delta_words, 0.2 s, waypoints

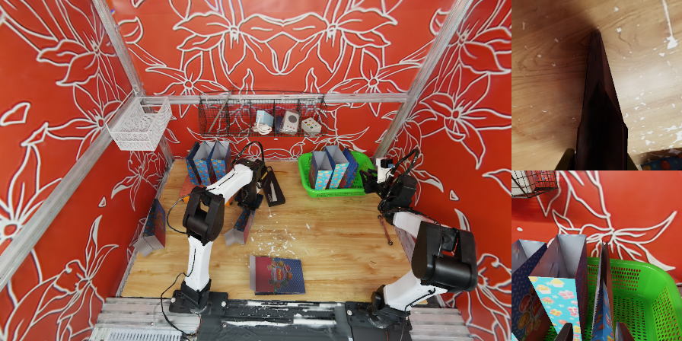R 440 669 592, -22 16 96, 98 4 22, 33. L -47 787 487, -4 99 -10, 93 0 -36, 30. Camera 881, -2 74 67, 100 2 0

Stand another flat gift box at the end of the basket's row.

R left 5 up 7 near 1 ccw 1 open 31 L up 6 tipaway 1 close 4
